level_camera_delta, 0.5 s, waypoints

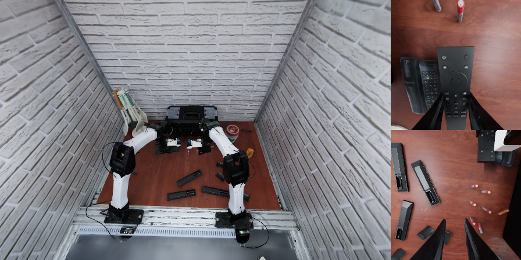R 25 786 468, -34 94 -4, -12 0 99, 34. L -197 860 525, 18 98 4, 10 2 -100, 40. Camera 932, 0 77 64, 100 1 0

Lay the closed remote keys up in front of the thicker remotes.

R529535532508485453499 L488548496496502512490
